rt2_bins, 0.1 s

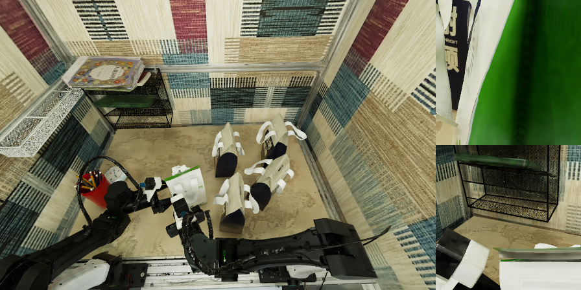R 165 61 287, 89 45 0, 45 -89 -4, 0. L 248 104 160, 38 -91 -15, -93 -38 -1, 62. Camera -46 -61 794, 63 -1 -78, -3 -100 -1

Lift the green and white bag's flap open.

0 129 128 128 128 128 128 255 128 128 128 128 128 128 109
